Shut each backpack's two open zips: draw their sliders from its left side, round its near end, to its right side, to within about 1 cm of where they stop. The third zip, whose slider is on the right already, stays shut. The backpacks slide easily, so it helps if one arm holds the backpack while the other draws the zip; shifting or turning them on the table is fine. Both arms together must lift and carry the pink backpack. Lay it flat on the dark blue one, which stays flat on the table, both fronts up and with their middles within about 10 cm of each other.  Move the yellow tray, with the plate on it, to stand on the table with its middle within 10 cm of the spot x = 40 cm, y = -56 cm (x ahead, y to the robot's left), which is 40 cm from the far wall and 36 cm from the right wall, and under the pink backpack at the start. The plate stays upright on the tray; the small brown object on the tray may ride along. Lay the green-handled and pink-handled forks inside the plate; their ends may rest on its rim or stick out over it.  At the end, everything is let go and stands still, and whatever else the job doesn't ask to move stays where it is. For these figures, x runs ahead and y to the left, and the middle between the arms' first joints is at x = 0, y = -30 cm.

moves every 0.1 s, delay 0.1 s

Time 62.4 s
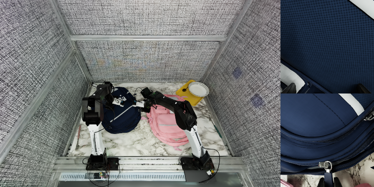C550 R503717385459591512515493599011 L447713391519598504479508403076

R468480560524501515490 L515538479488504493500
R464478557522502516490 L515538479488505493500
R463477554521504516490 L515538479488505493500
R459476556520507518490 L515538479488504493500
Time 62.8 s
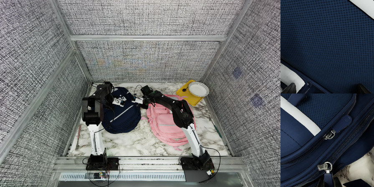C550 R497718396452585522519486597011 L447713391519598504479508403076

R459476556519509520490 L515538479488504493500
R467475546517507517490 L515538479488504493500
R469475543515508517490 L515538479488504493500
R471475541514509516490 L515538479488504493500
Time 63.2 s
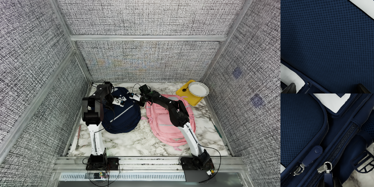C550 R490718405445578529528484595011 L446713391519598504479508403076

R471475541513509516490 L515538479488504493500
R478475534513507512490 L515538479488504493500
R480475531512507512490 L515538478487504493500
R482474529511507512490 L515538476486504493500
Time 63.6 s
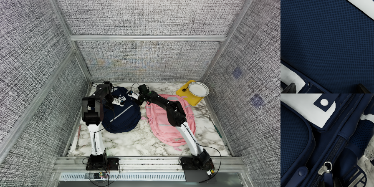C550 R485719411441573534535485592011 L446713392518598506479510403076

R482474529511507512490 L515538476486504493500
R482474528510507511490 L516539474486504492500
R484474526510507511490 L517539472485504492500
R484474525509507511490 L517539471484505492500
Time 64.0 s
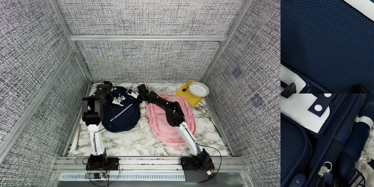C550 R482718414439570537539486591011 L445713394518598508479512403076

R485474524509507511490 L517540469483505492500
R486475522509506510490 L517539468483504492500
R488475519508505509490 L518540467482504491500
R490475517508504508490 L519540466482504491500
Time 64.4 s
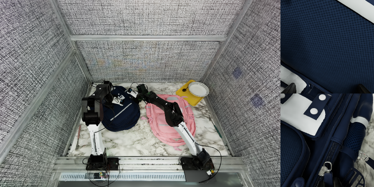C550 R480718417437567539542486590011 L445713395517598510479514403076

R491475516508504507490 L519540465481504491500
R492475515508504507490 L519540465481504491500
R492475515508504507490 L519540464481504491500
R492475515508504507490 L519540465481504491500
R492475515508504507490 L519540465481504491500
R492475515508504507490 L519540465481504491500
R498478502504503502490 L519542461481504491500
R504481489501501497490 L520544457482504491500
R508482482502500494490 L520546452481504491500
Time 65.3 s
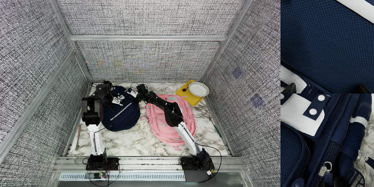C550 R480718417437566540543487589011 L445713395517598512479515403076

R510481476503497491490 L520548449480504491500
R509481480503497491490 L520549450479504491500
R509482480504493489490 L519548449479504491500
R510482480505489487490 L519548447478504492500
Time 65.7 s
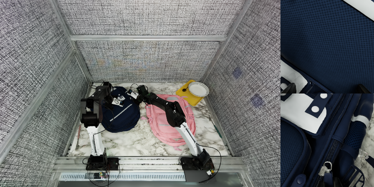C550 R482718413440569541542484589011 L445712393517597514479518404076

R508482480504490488490 L519549448477504492500
R506483483503492490490 L519549449476504492500
R504482487503494493490 L519549451476505492500
R503482488502495494490 L519549451476504492500
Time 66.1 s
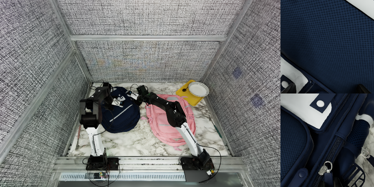C550 R484718411443572539537480591011 L445712392517597516479519404076

R503482488502495495490 L519549451475504492500
R503481488502496496490 L519549451475504492500
R501482490501496497490 L519549451475504492500
R500483491501497498490 L519549451475504492500
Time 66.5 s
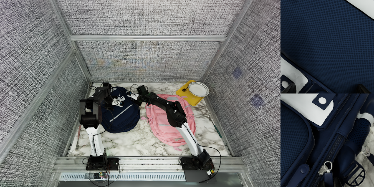C550 R485718410445574539535478591011 L445712392518597516479520404076

R498483492501497499490 L519549451475504492500
R497483494 L519549451475504492500
R495484496 L519549451475504492500
R493486498501499503490 L519549451475504492500
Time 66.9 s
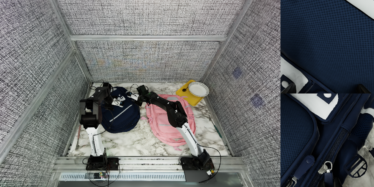C550 R487718408448577538532477592011 L445712392518597516479520404076

R492486500501499504490 L519549451475504492500
R500500500500500500490 L500500500500500500500
R500500500
L502502498
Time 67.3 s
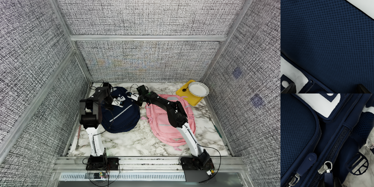C550 R487718407449577537531477592011 L444712393515597518479521405076

L508505493497502497500
R501499503 L512505490495502495500
R501499504 L514505488494503493500
R501498504 L515506487494503493500
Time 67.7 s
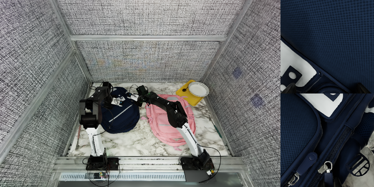C550 R487718406449578536530477592011 L442712395511597521479522405076

R501498505 L515505487494503493500
R501498504 L514505489495502493500
R501498504 L511505490495502494500
R501498504 L508505492496501495500
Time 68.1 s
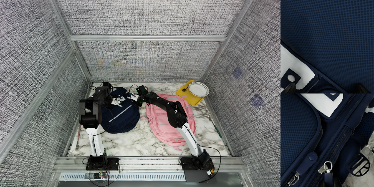C550 R487718406449578536530477592011 L444712394514597519479521405076

R501498504 L505505493497501497500
R501498504 L503505495497501498500
R501498504 L501505496
R500498503 L500505498
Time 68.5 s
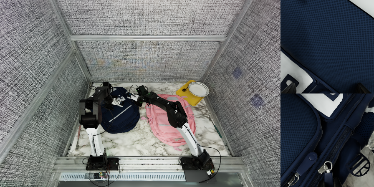C550 R487718406449578536530477592011 L445712392518597516479520404076

R500498503 L499504499
R499498502 L498504500
R500499502 L498504500
R499499501 L498503501
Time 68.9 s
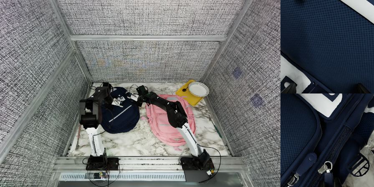C550 R487718406449578536531477592011 L446712392519597515479519404076

R499499501 L498502501
R499499501 L499502501
R499498501 L499501501
R499498501 L499493499498500501500
L499484498496500500500
R502498495 L503482489494500499500
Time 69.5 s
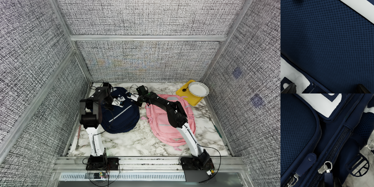C550 R487718406449578537531477592011 L446712391519597513478517404076

R504498489500499499490 L506482482493500498500
R507498483 L510486474493500498500
R509498481499498496490 L513485472493500497500
R509499479498497494490 L516484471494500497500
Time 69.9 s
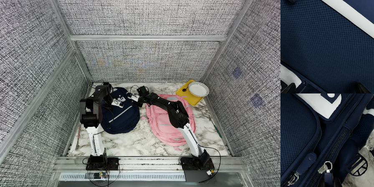C550 R488717403448577537532477592011 L446712386519598503478508403076

R509500478498496492490 L518481471495499496500
R509502476497496490490 L517481471495499496500
R510504476496495489490 L515482475496498496500
R510505478496496489490 L513482480498498497500
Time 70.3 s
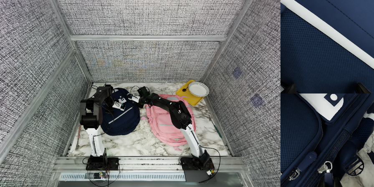C550 R489715399449579535529477593011 L450711378521598495477500403076

R510506482496496491490 L510483486500498497500
R510507482496497491490 L510483488500498497500
R510507483496497491490 L509484490500498497500
R511507482495497490490 L509484490
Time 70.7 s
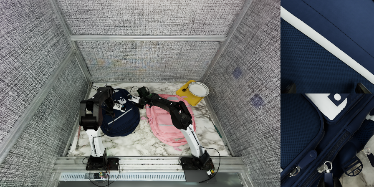C550 R490714397451580534526477594011 L451710374522597492478497403076

R511507482495497490490 L510484489500499498500
R511506482495497490490 L510484489
R511505482495497490490 L510484489500499497500
R510504484495497492490 L508485491501498497500
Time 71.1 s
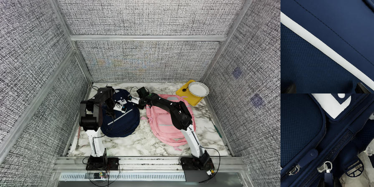C550 R491715395454583532523476594011 L453710371522597489477495403076

R509504486495498493490 L506485494502498498500
R508504488495498494490 L505485496502498498500
R507504488496498494490 L505484498503498498500
R507503489496498494490 L505485498503498498500
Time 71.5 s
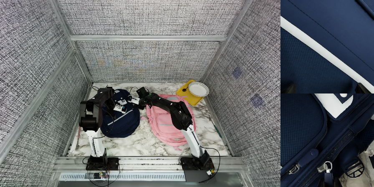C550 R491715395454583531522477595011 L453710370523597488477494403076

R507503489496499494490 L505485499503499498500
R506503490496499495490 L504487499
R506504491496499496490 L504492499
R505504493497500497490 L502498499
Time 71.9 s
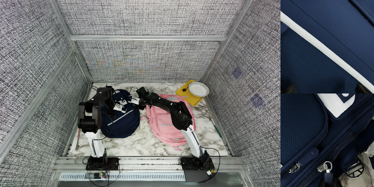C550 R492715393457585530520477595011 L454706370525597491478497402076

R504504495497500498490
R503503496
R502503498
R501502499
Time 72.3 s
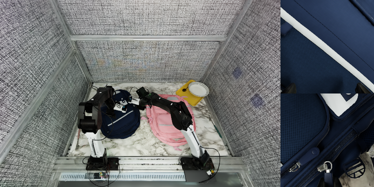C550 R493715392458586528520478596011 L454706370525596491478497402076

hold
hold
L499506503502498503500
L498512506505497506500
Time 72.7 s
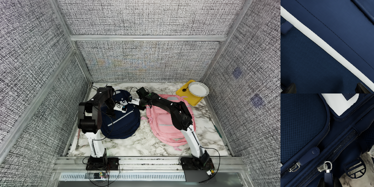C550 R493715392458586528520478596011 L454706370525596491479497402076

L498517506505497506500
L496518507505498506500
L494515508504499505500
L493514506503499505500
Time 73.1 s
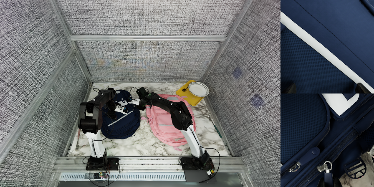C550 R493715392458587528520479596011 L455711369522597493481497402076

L490520505501500506500
L488527504500500508500
L485534502498501510500
L482542500497501511500
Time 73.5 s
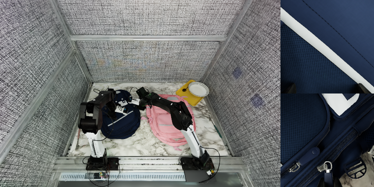C550 R493715392458587528520479596011 L455713370522597494481498402076

R499497502 L483540499496501511500
R499493503501501501490 L483540499496501511500
R496492508503501503490 L483539499496501510500
R493492513506501506490 L483539499496501510500
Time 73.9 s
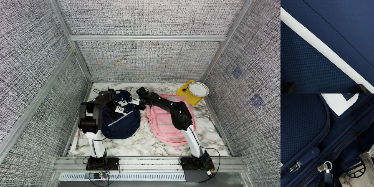C550 R493715392459587528520479596011 L455713370522597494482498402076

R487491523508501508490 L483539499496501510500
R482491532510501510490 L483539499496501510500
R482491531510501509490 L483539499496501510500
R479494536511501509490 L483539499496501510500
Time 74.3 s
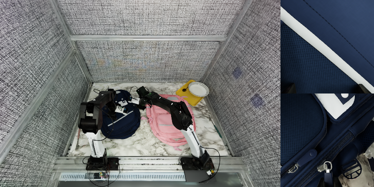C550 R492713394456585528521480596011 L455713370521597494482498402076

R479496538512501509490 L483539499496501510500
R478495540513501509490 L484539499496501510500
R482494535513500508490 L483539499496501510500
R483493534514500508490 L483539499496501510500
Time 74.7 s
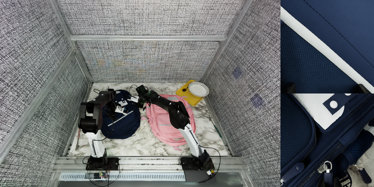C550 R489714398453583529523480595011 L455713370521597494482498402076

R483492534515501507490 L484539499496502510500
R483492535515501507490 L483539499496502510500
R483491536515501507490 L484539499496502510500
R483490535516501507490 L484539499496502510500
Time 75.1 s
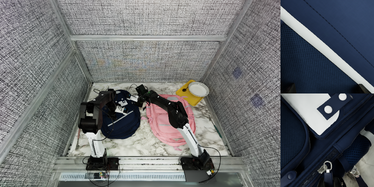C550 R487715401451582529524480595011 L455713370521597494482498402076

R484490535516501507490 L484539499496502510500
R484490535517501506490 L484539499496502510500
R485489534517500506490 L484539499496502510500
R487489531516500505490 L484539499496502510500
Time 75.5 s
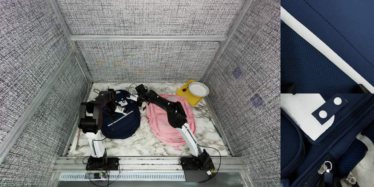C550 R486715403449581530524480595011 L455713370521597494482498402076

R488488529516500505490 L483539499496501510500
R488488529516500505490 L483539499496502510500
R489489528516501504490 L484539499496502510500
R489489528516501504490 L484539499496502510500
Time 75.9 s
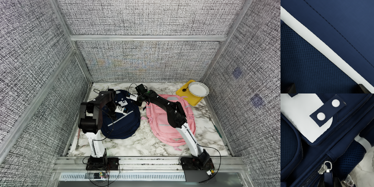C550 R485715403449580530525480595011 L455713370521597494482498402076

R489489527516501504490 L484539499496502510500
R490487525515500504490 L483539499496502510500
R491484523514500504490 L483539499496502510500
R493485520512501504490 L484539499496502510500
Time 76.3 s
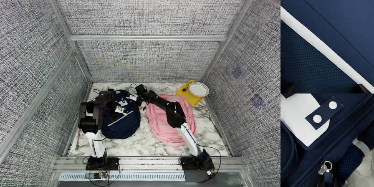C550 R484716405448579533524477594011 L455713370521597494482498402076

R493486517510501504490 L484539499496502510500
R493486515509502504490 L484539499496502510500
R494486515509501504490 L484539499496502510500
R494487514508501504490 L484539499496502510500
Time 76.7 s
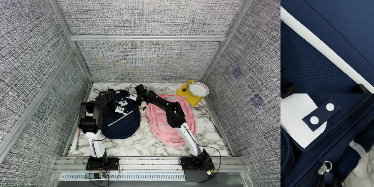C550 R484716406448578534523474594011 L455713370521598494482498402076

R494487514508501504490 L484539499496502510500
R495487514507501505490 L484539499496502510500
R497492509504501503490 L484539499496502510500
R500497504501501501490 L484539499496502510500
R500496504501501502516 L484539499496502510500
R500496505501501502516 L484539499496502510500
R500496504501501502514 L484539499496502510500
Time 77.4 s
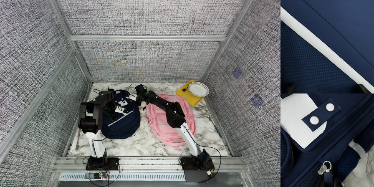C550 R482715407447577536522472593024 L455713370521598494482498402076

R505500504 L484539499496502510500
R508512493492501498500 L484539499496502510500
R509518484489500497500 L484539499496502510500
R508520482488500497500 L484539499496502510500
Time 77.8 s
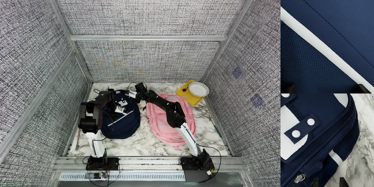C550 R482710413445571545526464590026 L455713370521598494482498402076

R507521482488499496500 L484539499496502510500
R507518484489500497500 L484539499496502510500
R505504488492500498500 L488523499497501508500
R504491492495500498500 L492508500498501505500
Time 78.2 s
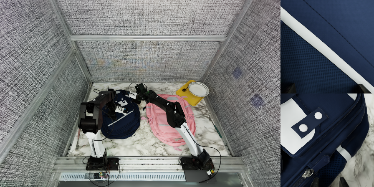C550 R483713409447575539525470592026 L455713370521598494482498402076

R515471488497500499540 L496492500499500503500
R524451484500500500540 L499477502501500501500
R534448478501500501533 L507471500500495500460
R536444479504499503512 L516467500499489498460
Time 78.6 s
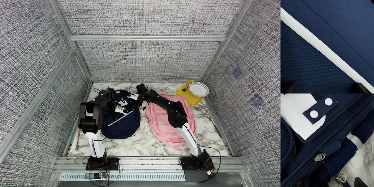C550 R491711403451580533525477594070 L455710369521598493483497402059

R533450481505497504506 L523468497498485497467
R531466482504494504500 L529477495497483496488
R531479480502492503500 L532485493496481496494
R533485477501490503500 L535490494496480496500
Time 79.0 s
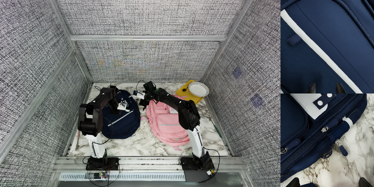C550 R503702396449580531524479595076 L463702368524597494496495400026

R520484484502491503500 L525494497498485497500
R519480484503490504500 L525497497498484497500
R521480482503489504500 L527499497498483496500
R530484473501488503500 L534499497498481496500
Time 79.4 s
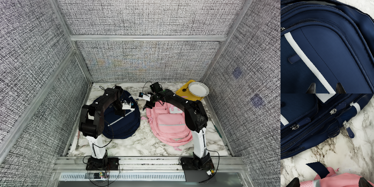C550 R512702390446580525519482597076 L471702365527596493510490401026

R522483482502491503500 L526498500500486496500
R523483481501491503500 L526498502500484496500
R524486476500489503500 L528498502500483496500
R532490469498488502500 L533498501500481496500
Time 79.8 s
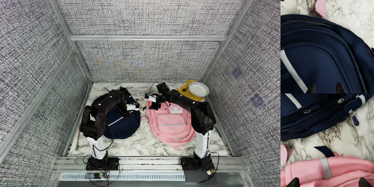C550 R521700385443579520514485598076 L479702363530595494524486404026

R524489476500490502500 L528498501501486496500
R524488477500490502500 L527497503501484495500
R525490473499489502500 L528497504500483495500
R531492467497487502500 L535497503500481495500
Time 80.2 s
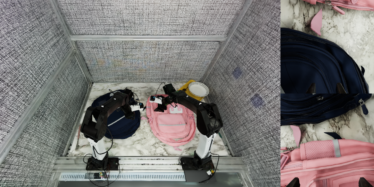C550 R530699379441579514508488599076 L487702360532595495536483408026

R524491474498490501500 L529497503501486496500
R525492473499489502500 L528497503501485495500
R526494469498488502500 L529497504501483495500
R532496464496487502500 L535497503500481495500
